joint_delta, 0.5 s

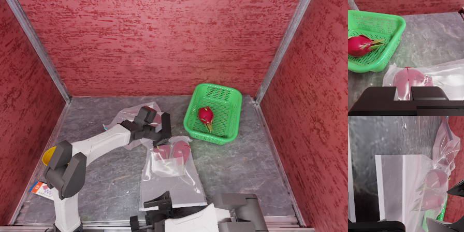R joints 94 99 50 -33 55 -10, 126 -50 56, 81 14 -57, 56 11 82, 73. L joints -35 113 86 -20 35 38, 362 -47 108, 12 -80 -59, -99 -8 -10, 0. Camera -119 -61 886, 64 -1 -77, 0 -100 1

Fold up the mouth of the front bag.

R460426517469493422499 L503516487480485499500
